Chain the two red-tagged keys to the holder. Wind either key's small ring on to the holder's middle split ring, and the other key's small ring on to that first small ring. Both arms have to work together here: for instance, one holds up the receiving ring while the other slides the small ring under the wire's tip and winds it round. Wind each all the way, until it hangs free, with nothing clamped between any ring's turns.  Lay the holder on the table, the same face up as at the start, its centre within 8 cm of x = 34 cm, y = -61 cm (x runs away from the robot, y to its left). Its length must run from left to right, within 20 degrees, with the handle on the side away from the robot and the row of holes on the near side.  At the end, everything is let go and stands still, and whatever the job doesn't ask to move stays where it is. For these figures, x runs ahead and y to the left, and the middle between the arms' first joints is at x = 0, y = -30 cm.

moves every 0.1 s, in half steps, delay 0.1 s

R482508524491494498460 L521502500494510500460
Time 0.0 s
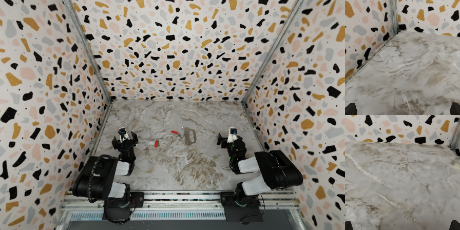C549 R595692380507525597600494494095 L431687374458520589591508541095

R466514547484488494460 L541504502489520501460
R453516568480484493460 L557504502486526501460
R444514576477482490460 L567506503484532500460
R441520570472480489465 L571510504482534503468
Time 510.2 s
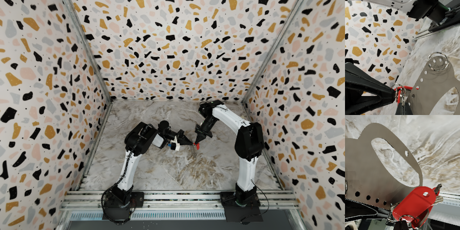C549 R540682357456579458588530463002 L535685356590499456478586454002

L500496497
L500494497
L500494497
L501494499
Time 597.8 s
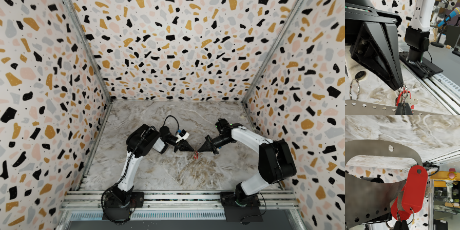C549 R543683345417551479527504404002 L536685346587498450450484415002

R503506500 L497502495
R503506500 L497502495
R503506500 L498502496
R503506500 L498502496
R503506500 L498502496
R503506500 L498500496
R501506501 L497500497
R501506501
R501506501
R501506501
R503504503
R503504503
R503504503
R503504503
R501504501 L503502500
R499502501 L504502498
L503502500
L503502500
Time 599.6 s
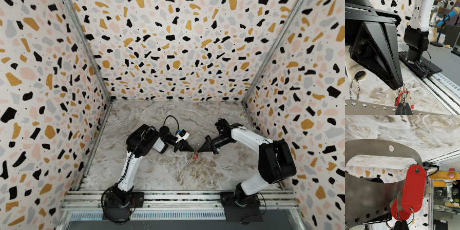C549 R543683344417552479527504404002 L536685346586498449450484415002

L504502501
L504502501
L504502501
L504500501
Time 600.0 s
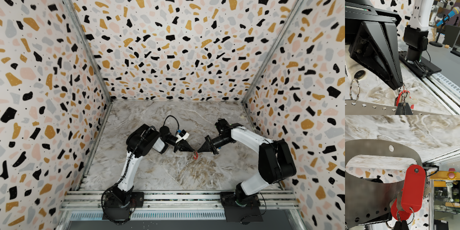C549 R543684344417552479526503404002 L535685346586498449450483415002

L504500501
L504500501
hold
hold
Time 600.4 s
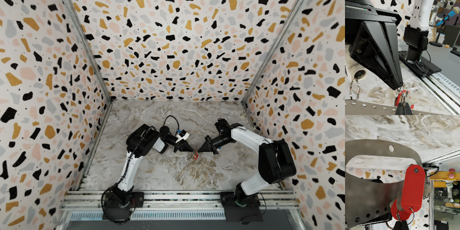C549 R543684344417552479526503404002 L535685346586498449450483415002

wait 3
R499498504 L503500497
R499500504 L503500497
R500500506 L501498496
R499498507 L502498494
R499500507 L502500494
R499500507 L501498493
R501500508 L501498493
R499500507 L501498493
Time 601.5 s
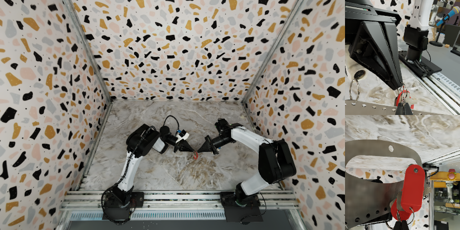C549 R543684344418552479526503404002 L535685346586499449449484415002

R499500507 L501498493
R499500507 L501498493
R499500507 L500498494
R499500504 L501498493
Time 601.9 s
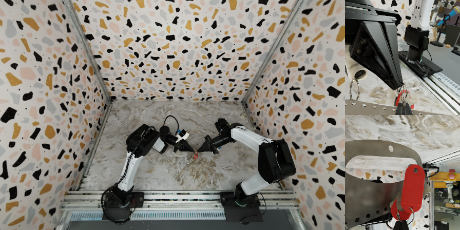C549 R543684345418553479526502404002 L535685347586498450450484415002

L499498492
L499498492
L499498492
L499498492
L501496493
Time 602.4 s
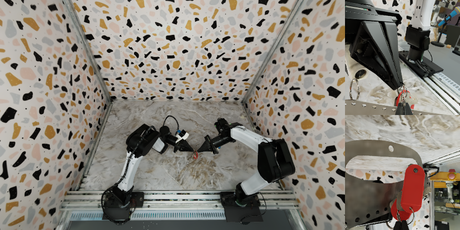C549 R543684345418553478527502404002 L535685347587498450451484414002

L501496493
L500496494
L501496496
L501496496
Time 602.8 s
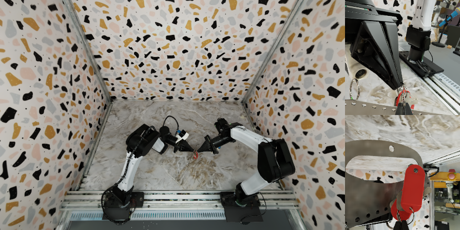C549 R543684345418553478527502404002 L535685347587498451452483414002

L501496496
L501496496
L501496496
R499496501504492504499 L501496496
R499496501506482505499 L500496497
R497498503506472505499
R497500503506468505499
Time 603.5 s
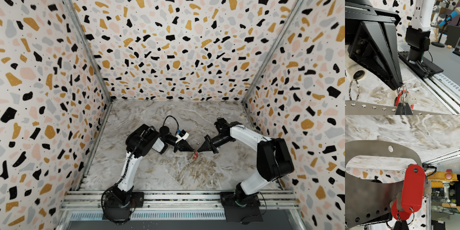C549 R543684345419552475531503405002 L535685346587498451451484414002

R499498501509466508499
R497498500512466508499
R497496500512464508499 L500498500
R496498499512464508499
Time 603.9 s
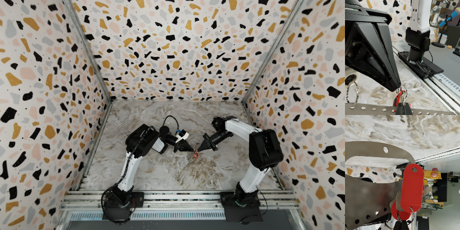C549 R543684346423551462547505412002 L535685347587498451451484414002

R497498497512464508499 L499500499
R497498497513464509499 L497500500
R497498497510464509499
R496498496510462509499 L499500501
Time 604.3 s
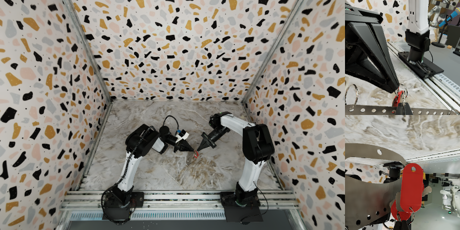C549 R542683346428551452559509420002 L535685347587498451451484414002

R497498495514472502499 L499500501508500497500
R498498496521482497499 L499500501515500492499
R498498496525490493499 L499500501523500489500
R499496499532492488499 L500500503526498486499
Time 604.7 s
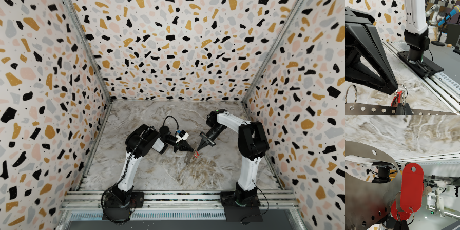C549 R542683346434553447569514429002 L535685346587498450450488414002

R499496499533496487499 L500500503529496485500
R499500499532498485499 L500502503529496485500
R499502501529500485499 L499506504529496485500
R499506504529498483499 L498510509526494486500
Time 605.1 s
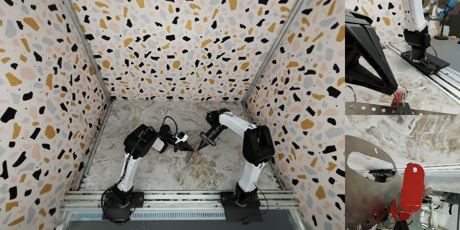C549 R542681346439565455572522434002 L535683346586499450450507414002

R501508508529500483499 L498512511526494486500
R499508513529500483499 L498512514526494486500
R500508516532500482499 L497512519526494486500
R498508517532500482499 L497512521526492486500
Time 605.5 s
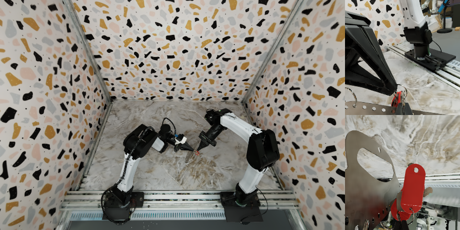C549 R542681346444574461575523438002 L535683346586499450451521416002

R498506520533500484499 L497510524526492486500
R497506521534500482499 L497510527526492486500
R497506524536500484499 L499510528528492487500
R497506524536502484499 L498512530528492487500
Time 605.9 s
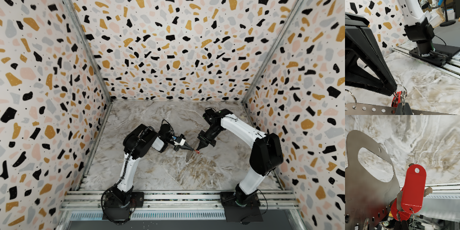C549 R542681347452583472578526442002 L535683347587499450454538420002

R499506526536502484499 L496512529528492487500
R497504524536502484499 L495510527526492486500
R497502524537502485499 L495506527526492486500
R499500526537502485499 L496506529526492486500
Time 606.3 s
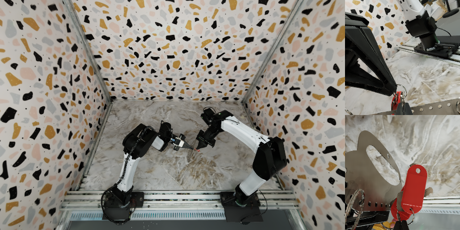C549 R542681348458589481580527447002 L535684348587500451458550424002

R499502526537502485499 L498508530529492485500
R499504528536502484499 L498510530530492484500
R499506528537502482499 L498512530529494485500
R500506527537502482499 L498512530529494485500
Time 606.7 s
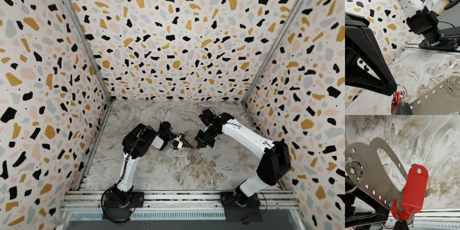C549 R541680350464593494583529452002 L535684350588500452463563432002

R500506527537502482499 L498512530529494485500
R500506527536504484499 L499512528527494484500
R500508527534504482499 L498514530527494484500
R500508527534504482499 L499514528529494483500
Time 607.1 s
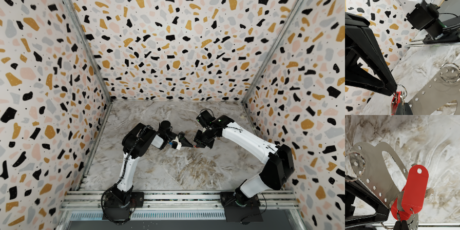C549 R541680351472595509586530458002 L535684352588500453469576442002

R500508524528504487499 L499512526522494487499
R501506520521504492499 L497510521515494492499
R501504517514504496499 L497508519510494495499
R499506513510504498499 L498510517505496497499
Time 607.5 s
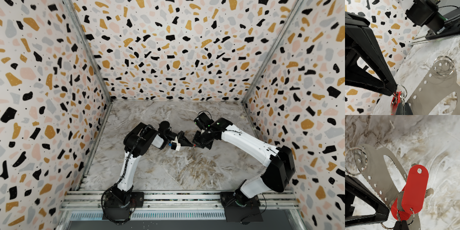C549 R541680352476596516588528462002 L535684353588500453473581449002

R499506513510504498499 L498510517
R499506513510504498499 L498510517
R501506511510504498499 L500510516
R499506507507504498499 L499510510
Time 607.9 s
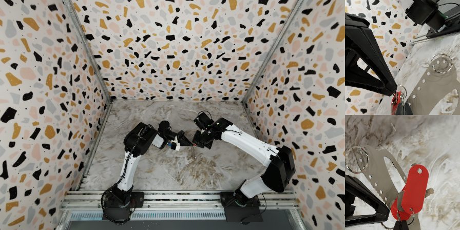C549 R541680353476596518588529462002 L535684354589500453474583450002

R499508504506504500499 L499510507
R502504504 L499508504
R502502504 L499504504
R503500503 L500502503
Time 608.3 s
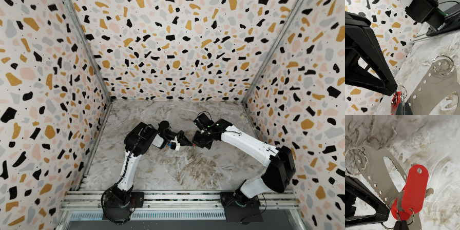C549 R540681354476595520587530461002 L535685355589500454474583450002

hold
hold
hold
L503500503
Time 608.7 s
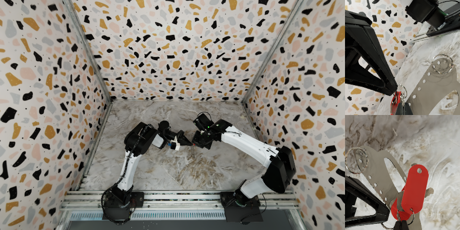C549 R540681354477595521587530461002 L535685355589500454475583450002

R501502496 L503498503
R500504494 L503498505
R498506493 L503496505
R499508492 L505494507
R499508492 L503494505
R499510492 L505492507
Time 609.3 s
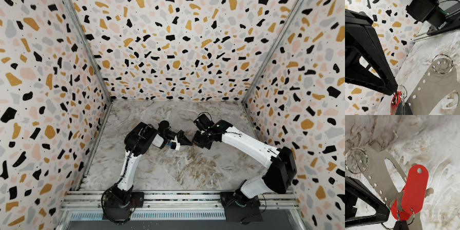C549 R540681354476594523587531461002 L535685355589500454475583450002

R499512489 L503492508
R499512489 L503492508
R498512487494498498499 L503492505
R498512487494496498499 L503492505
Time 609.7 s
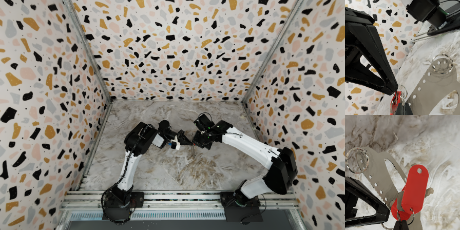C549 R541681354477594524586532461002 L535685356589500454475583450002

R498512487493496499499 L503492505
R498512487491496498499 L503492505
R496512486491496498499 L502492504
R495512485490496499499 L500494503
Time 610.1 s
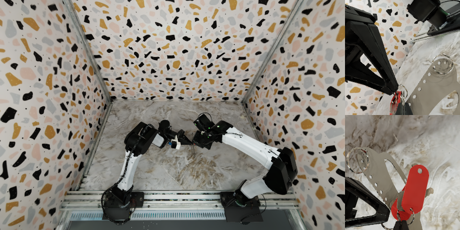C549 R541681355478594525586531461002 L535685356589500454474582448002

R496512483490496499499 L501494501
R496512483490496499499 L501494501
R496512483490496499499 L500494500
R495512482490496499499 L500494500
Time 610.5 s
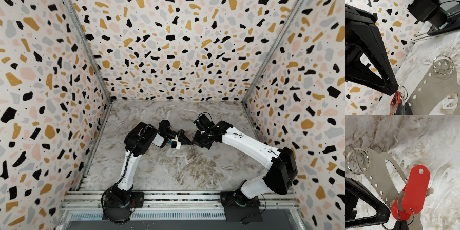C549 R541681355478594526586532461002 L535685356589500454474582448002

R496512480490496499499 L500496500
R494516479489496498499 L500494503
R496516478490496499499 L502492504
R496518478490496499499 L502490504
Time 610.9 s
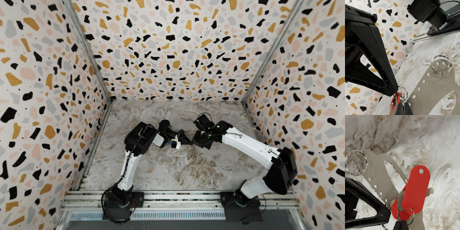C549 R541681355478594526586532461002 L535685356589500454474582449002

R497520476490496499499 L503488508
R497520476490496499499 L503488508
R497518476487496499499 L503488508
R497518476487496499499 L503488508504496498499
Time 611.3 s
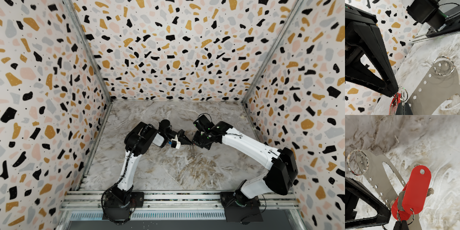C549 R541681355478594527586532461002 L535685356588500453472581448002

R497518476487494499499 L503488508504496498499
R497518476487494499499 L503488508504496498499
R496518475487494499499 L502488507504496498499
R497516476487496499499 L502486507504496498499
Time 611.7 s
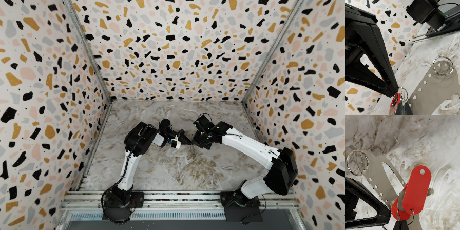C549 R541681355478594528586532461002 L535685356588500452472581448002

R499516477487496499499 L502486507505496497499
R499516477487496499499 L502486507505496497499
R499516477487496499499 L502488507505496497499
R499516477487496499499 L502488507505496497499
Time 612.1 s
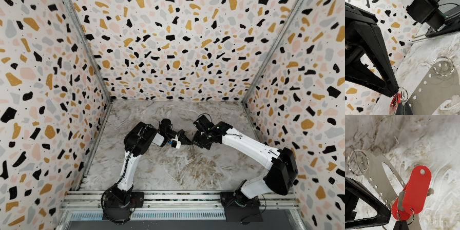C549 R541681355478594528586532461002 L535685356588500452472580448002

R497518476487496499499 L502486507505496497499
R497520473487494499499 L503484508505496497499
R495522472487496499499 L502482510505496497499
R497526468486494498499 L504482511505498497499
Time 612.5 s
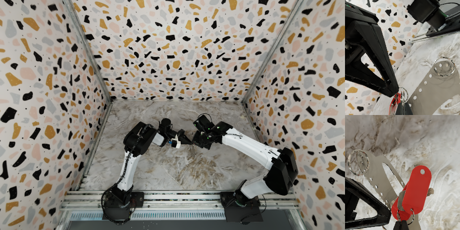C549 R541681356478593529586533461002 L535685357588500453472580447002

R497528468486494498499 L503484508505498497500
R496528465484494497499 L505486507505498497499
R496526465483494498499 L505484507507498495499
R496526465481494497499 L505484507507500495499
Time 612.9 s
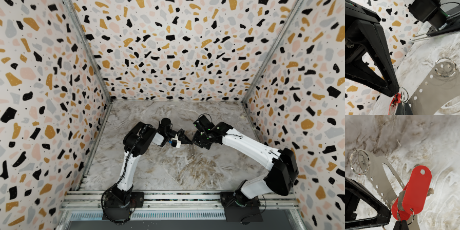C549 R540681356478593530586533461002 L535685357589500454472580446002

R496526465481494497499 L505484507507500495499
R498526463481494497499 L503484505507500495500
R498528463480494498499 L504486504508500494499
R496530462479494497499 L503490503507500495499
